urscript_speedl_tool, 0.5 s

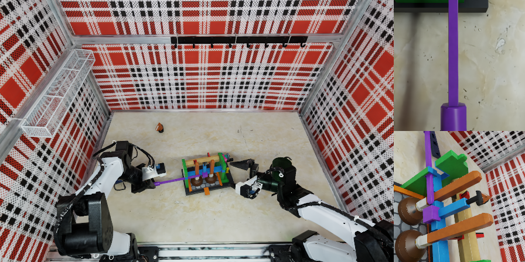R 136 709 369, -90 26 36, 1 -79 61, 78. L -182 788 367, 48 87 10, 22 -1 -98, 16. Camera 886, 0 77 64, 100 0 0

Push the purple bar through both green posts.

speedl(in_tool([0.000, 0.000, 0.000, 0.00, 0.00, 0.00]), a=5) # right
rq_move(32) # right
speedl(in_tool([0.021, 0.000, 0.013, 0.00, 0.00, 0.00]), a=5) # left
rq_move(255) # left
